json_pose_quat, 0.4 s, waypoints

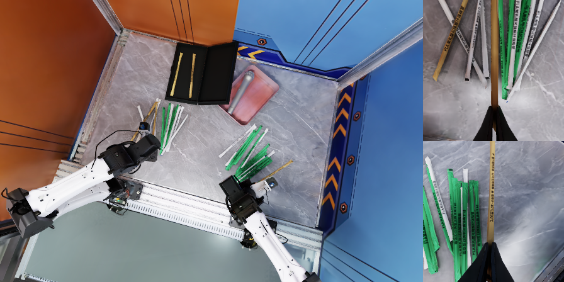R 162 -268 81, 42 -39 -82, -70 -72 -2, 6. L 200 200 92, 32 6 -95, 18 -98 0, 6. Camera 164 -76 900, 16 4 -99, 25 -97 0
{"right": {"position": [0.162, -0.268, 0.081], "rotation": [0.106, 0.883, -0.360, 0.283], "gripper": 0.006}, "left": {"position": [0.200, 0.200, 0.092], "rotation": [0.014, -0.982, -0.089, -0.164], "gripper": 0.006}}

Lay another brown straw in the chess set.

{"right": {"position": [0.167, -0.276, 0.094], "rotation": [0.123, 0.870, -0.357, 0.318], "gripper": 0.004}, "left": {"position": [0.202, 0.198, 0.096], "rotation": [0.009, -0.981, -0.091, -0.172], "gripper": 0.004}}
